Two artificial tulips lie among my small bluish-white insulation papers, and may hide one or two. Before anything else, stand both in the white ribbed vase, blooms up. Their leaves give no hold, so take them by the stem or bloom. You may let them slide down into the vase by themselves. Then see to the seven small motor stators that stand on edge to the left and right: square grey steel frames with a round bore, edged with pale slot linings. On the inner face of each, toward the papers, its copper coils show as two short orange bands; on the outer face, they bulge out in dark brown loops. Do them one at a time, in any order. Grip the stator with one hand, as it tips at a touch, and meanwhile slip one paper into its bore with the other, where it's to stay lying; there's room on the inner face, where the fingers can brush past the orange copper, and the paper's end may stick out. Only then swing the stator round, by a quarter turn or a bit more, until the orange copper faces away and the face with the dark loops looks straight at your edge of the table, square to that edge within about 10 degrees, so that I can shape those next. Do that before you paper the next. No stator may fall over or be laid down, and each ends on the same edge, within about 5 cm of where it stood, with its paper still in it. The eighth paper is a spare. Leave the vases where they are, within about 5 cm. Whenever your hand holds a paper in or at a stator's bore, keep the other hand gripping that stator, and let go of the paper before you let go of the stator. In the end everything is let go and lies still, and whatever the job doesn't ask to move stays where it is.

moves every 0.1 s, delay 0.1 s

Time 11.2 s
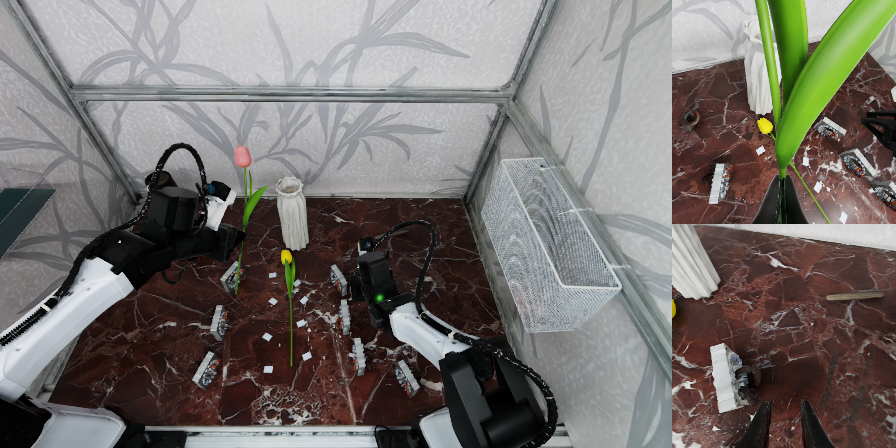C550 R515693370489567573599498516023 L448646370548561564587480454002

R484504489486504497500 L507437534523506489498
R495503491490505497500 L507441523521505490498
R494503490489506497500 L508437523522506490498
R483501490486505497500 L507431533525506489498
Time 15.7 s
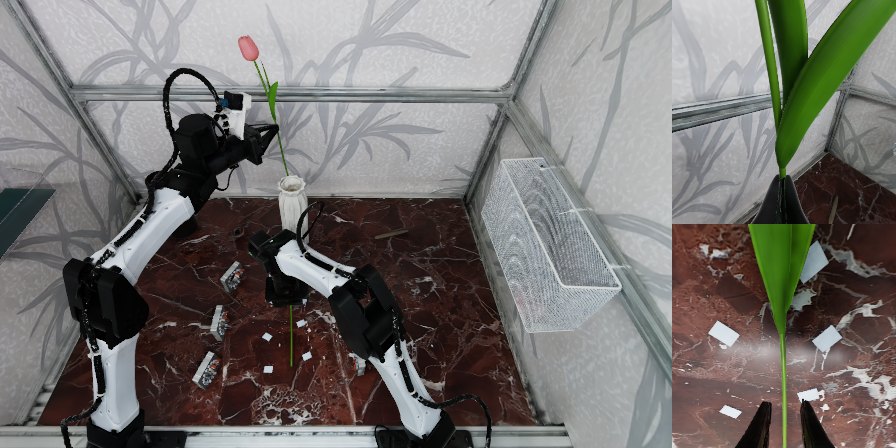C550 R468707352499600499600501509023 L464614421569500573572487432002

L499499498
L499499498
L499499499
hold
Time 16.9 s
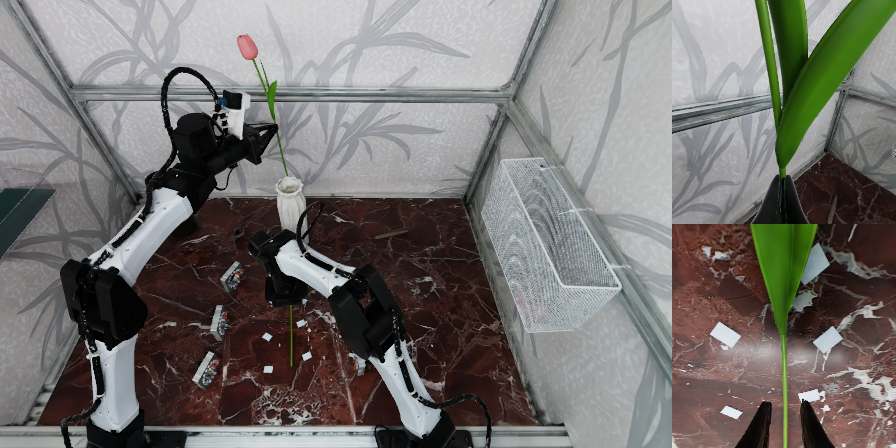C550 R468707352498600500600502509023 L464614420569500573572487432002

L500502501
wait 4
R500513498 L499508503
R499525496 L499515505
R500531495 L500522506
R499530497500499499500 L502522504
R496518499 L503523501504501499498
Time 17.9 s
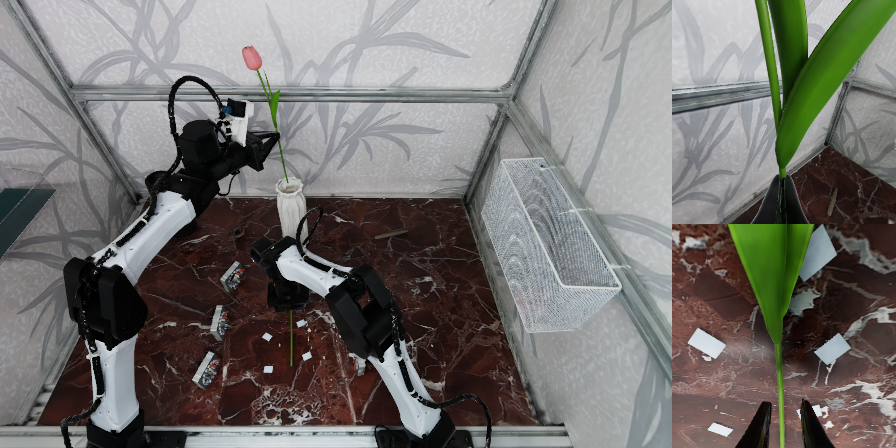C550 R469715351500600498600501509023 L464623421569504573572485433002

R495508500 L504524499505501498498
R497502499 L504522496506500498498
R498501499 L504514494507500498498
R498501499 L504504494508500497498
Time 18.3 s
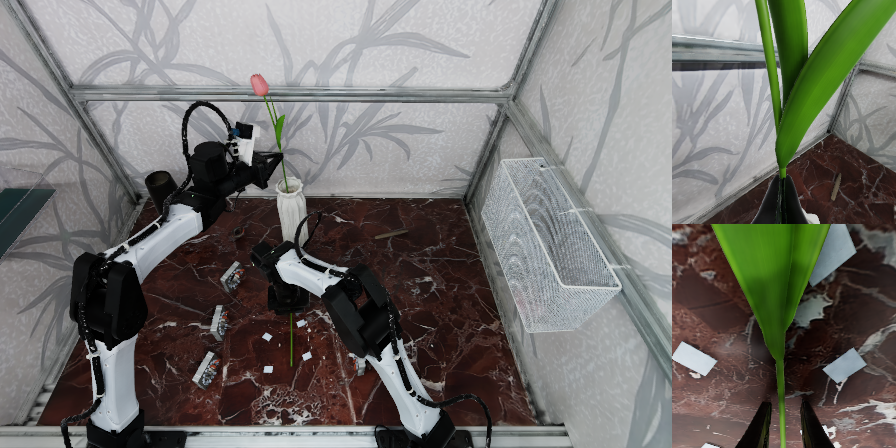C550 R469717352499600499600501509023 L464639421568508573573483434002

R498501499 L505496493509501497498
R498501499 L505492494510501497498
R499501499 L504492494509500497498
L504492495508500498498
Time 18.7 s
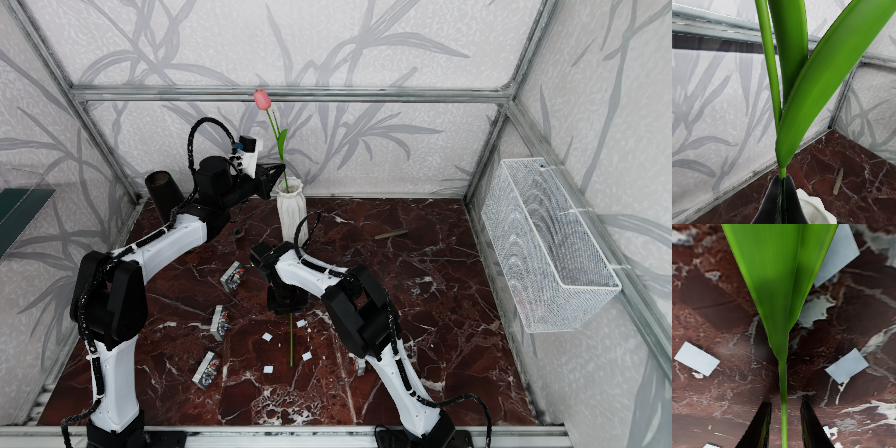C550 R468717352499600500600501509023 L465643420568506573573484433002

L504492496507500498498
R500501498 L504492496506501498498
L503493497506501498498
R501501499 L503496497505501498498
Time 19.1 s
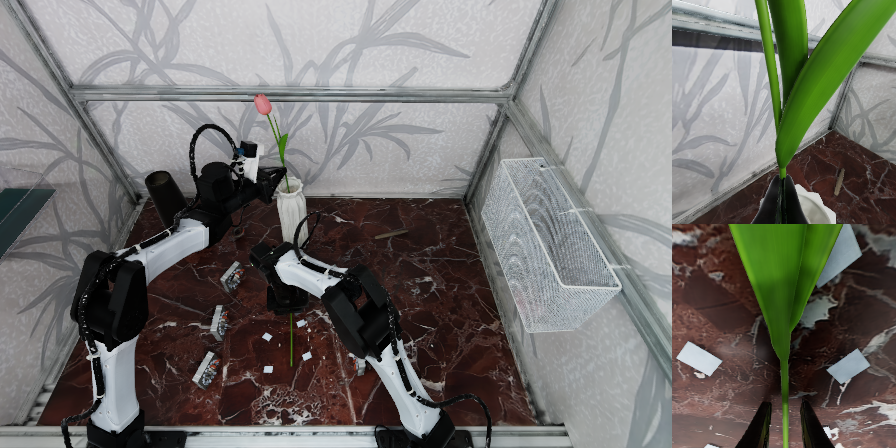C550 R468717352499600500600501510023 L465645419568504573573485433002

R501501499 L503496497505501499498
R501501499 L503494497504501499498
L503493498504501499498
R501501498 L503492498504501499498
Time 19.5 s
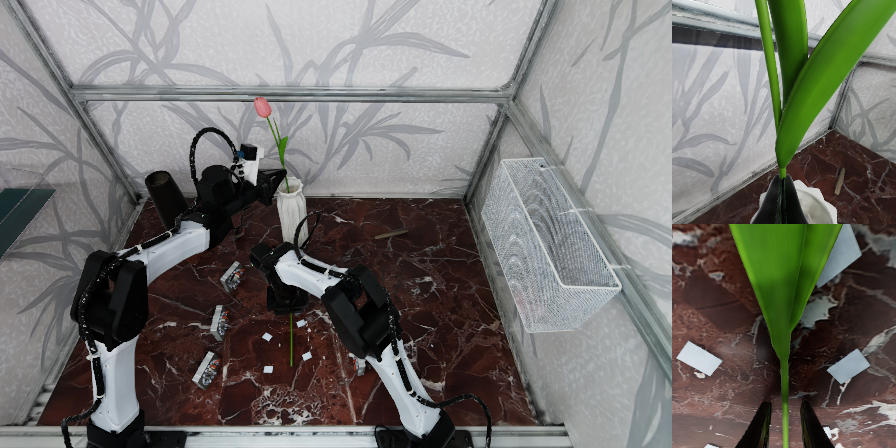C550 R468717352499600500600501510023 L465646419568504573573485433002

L503492498504501499498
L503492498504501499498
L503493498504501499498
L503494498503500499498
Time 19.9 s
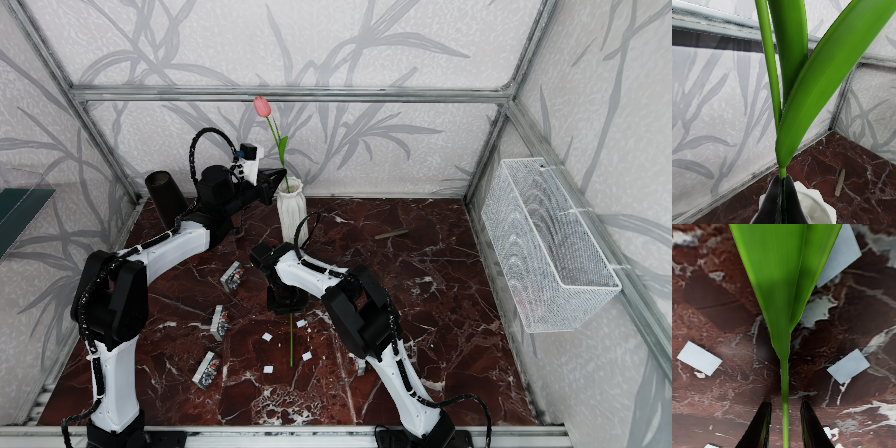C550 R468717352499600501600501510023 L466646419568502573572486432002

L502496499
L501497500
L500498500
L499499501
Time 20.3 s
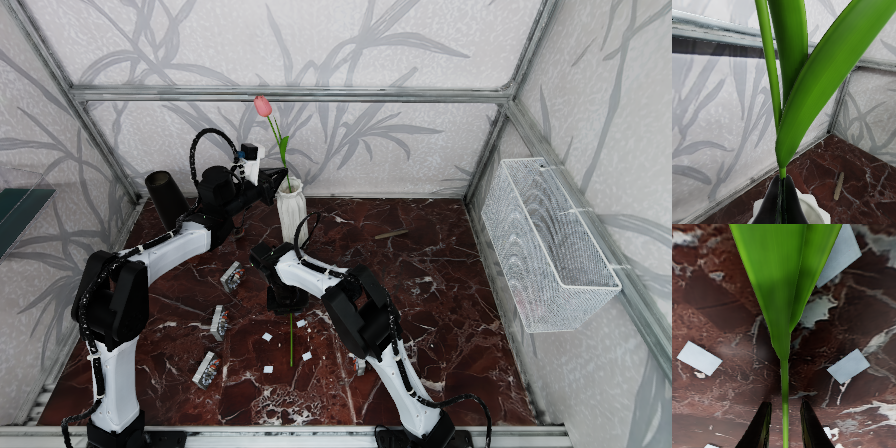C550 R468717352499600501600501510023 L466645418569500573572486432002

R501501499
R501501499
R500501499499500500476 L499499500500500500540
R501501498499500500476 L500499500500500500540
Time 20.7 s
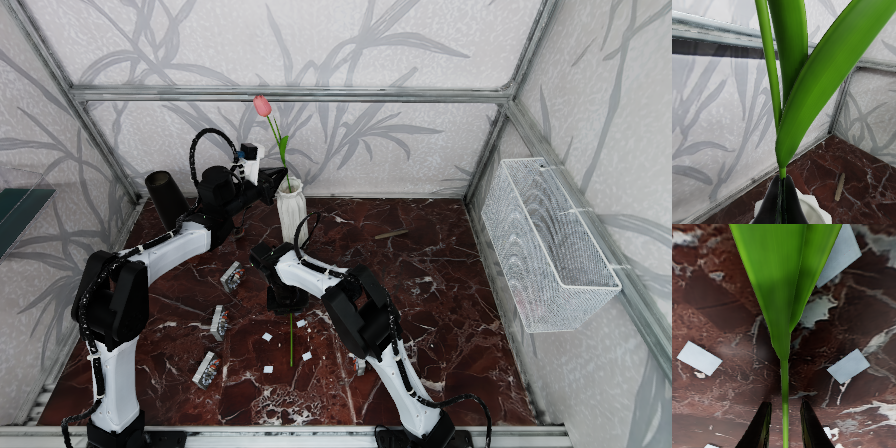C550 R468717352499600501600501510015 L466645418568500573572486432008

R500501499499500500492 L500500500500500500540
L500499500500500500540
L500500500500500500540
L500499500500500500522
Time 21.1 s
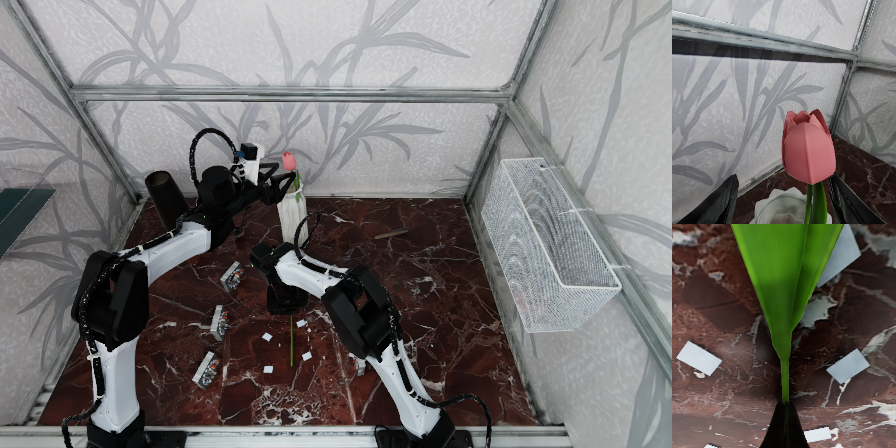C550 R468717352499600501600501510002 L466645418568500573572486432074

L500499500500500500505
hold
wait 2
L490498489
L479497478
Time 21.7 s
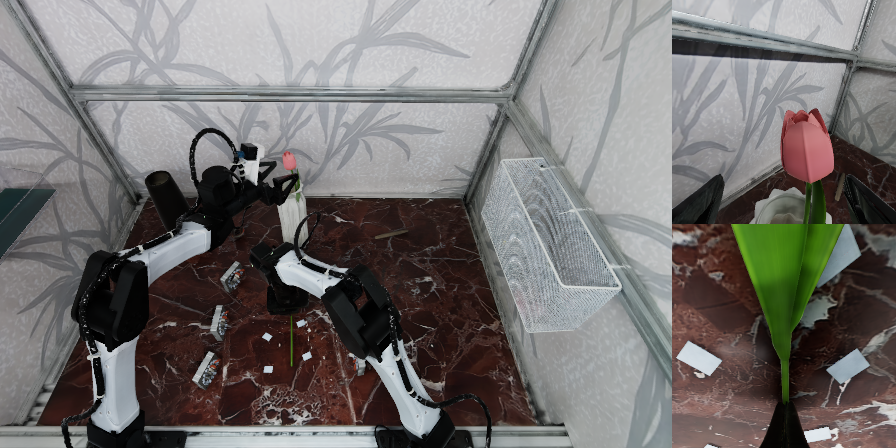C550 R468717352499600501600501510002 L466645418568500573572486432087

L476496474
L472492473
L469494473502501500500
L473501475
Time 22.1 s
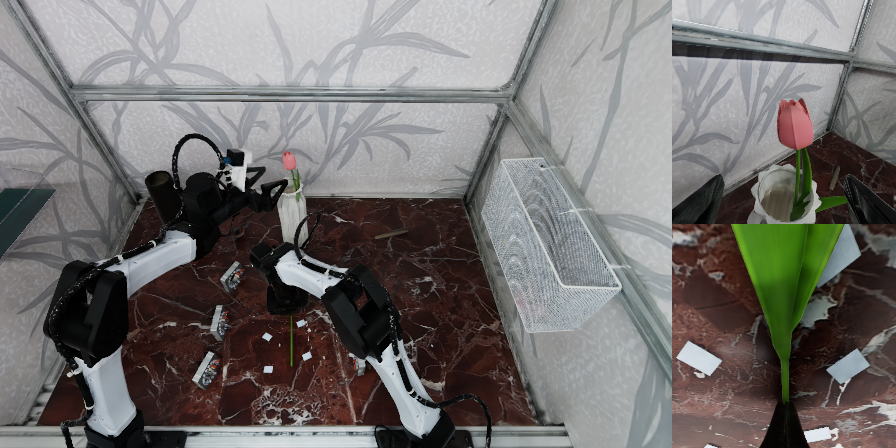C550 R468717352499600501600501510002 L459643410567501574573486433087

R501487493503499501498 L475507474500506504500
R501473487505499503498 L476512473500509508500
R501470486506498503498 L481516477499510508500
R498456488511497506498 L486521481498511510500
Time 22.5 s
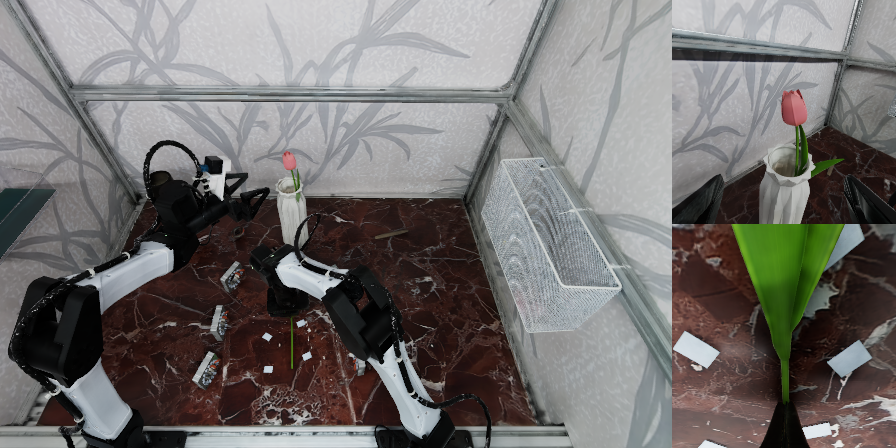C550 R469717349499600500599501511002 L449641402569501572572490431087

R495443495517497510498 L491527484497513512500
R496439499519497511498 L494532485495513512500
R493433505524496513498 L493536486494514514500
R491434509527496515498 L494538485494515515500
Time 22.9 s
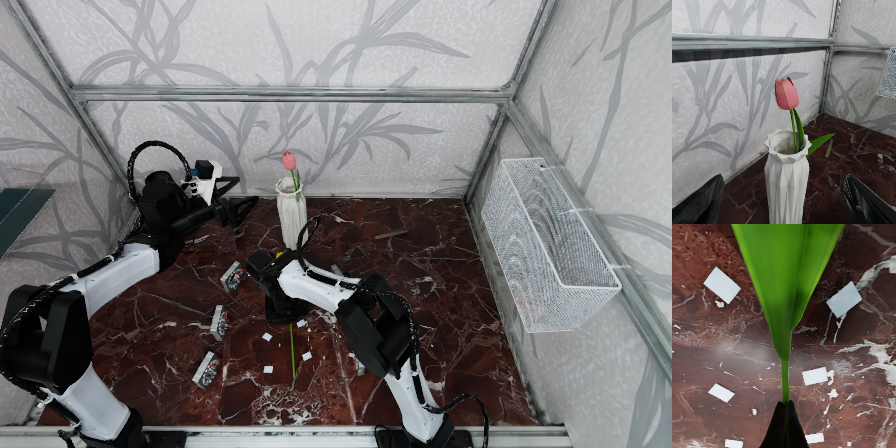C550 R468705343493599509599505516002 L445644397576507565565499424087

R494450510522497511498 L497532488494512512500
R493447512524496512498 L497529489495513512500
R491443514526495514498 L496527490496515513500
R493436512529494515498 L494528490496517515500
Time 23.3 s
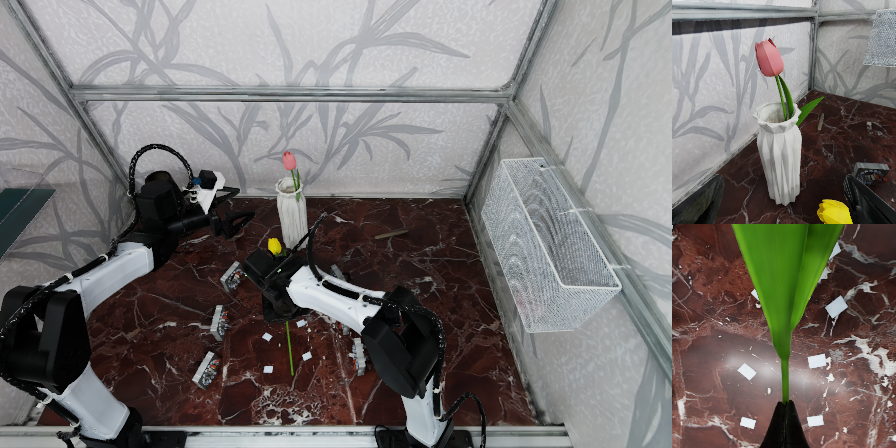C550 R468696342485596524597509522002 L443650394581518556556506417087

R491426514532493518498 L492533490495517516500
R491422520534493519498 L493543488492518517500
R493423523534493519498 L494551487489518517500
R494438522527496515498 L496548488488514512500
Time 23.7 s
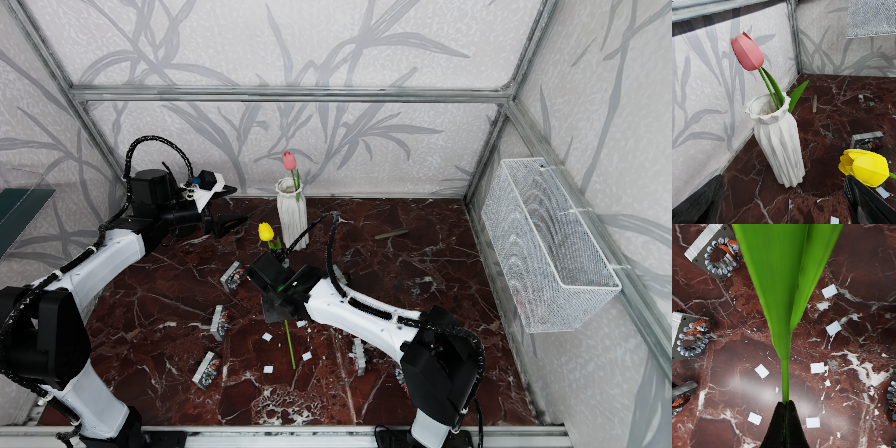C550 R467682343471586543593515533002 L441652393584530546542519411087

R496438525526496515498 L495546486488514511500
R497436528527496515498 L494543485489514511500
R500439525525497514498 L495537488490512509500
R503432530526497516498 L494537487489512508500
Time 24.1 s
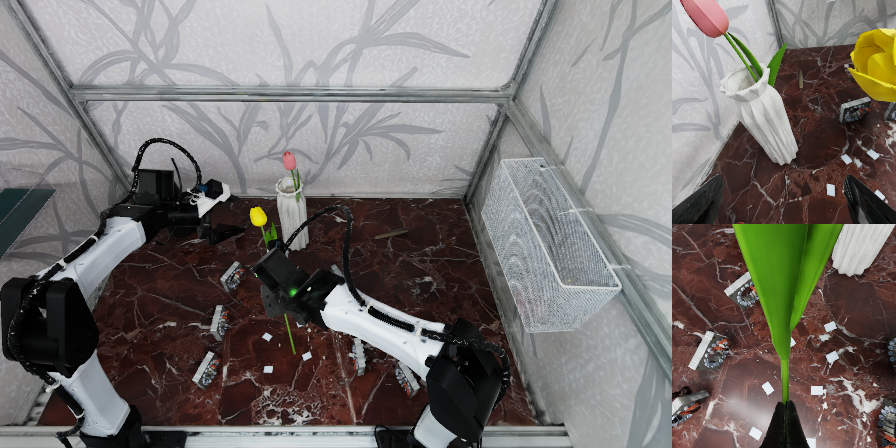C550 R466674347462576553589515542002 L439658391583542537529523407087

R504428534527497517498 L494538485489512508500
R506429534526497517498 L494537487489512509500
R505428535526495517498 L493537486488511509500
R505427534526494517498 L492537486488510509500
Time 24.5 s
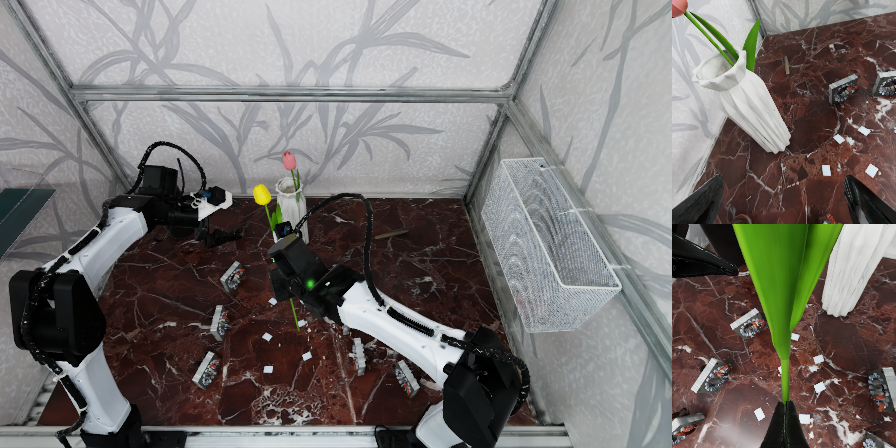C550 R468665355456566562587515546002 L438662389582549529518526405087

R506426536526494517498 L492538485488510510500
R504433527523495515498 L493535486488508507500
R504431525523494515498 L492534486488508508500
R505427527525494515498 L492534486487508508500
